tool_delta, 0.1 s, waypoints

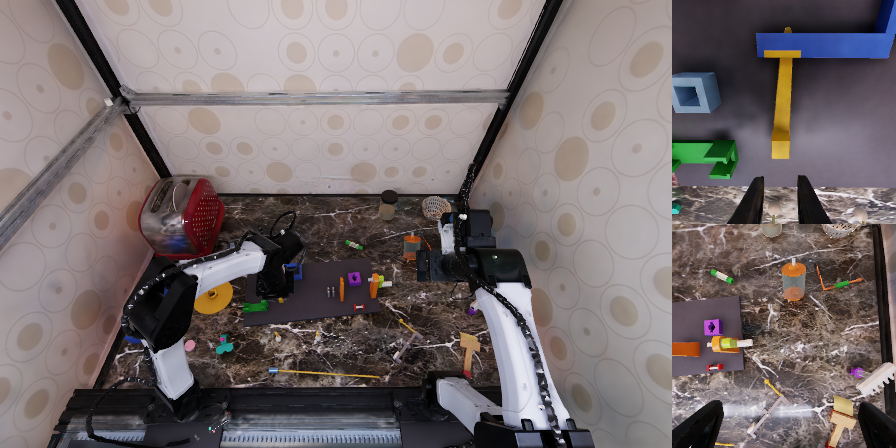R 250 618 379, 0 86 52, 100 0 0, 95. L -165 822 398, 0 100 0, 99 0 11, 25. Camera 885, 0 77 64, 100 0 0

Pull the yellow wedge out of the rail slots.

R500500501500499500500 L502500500501501500499
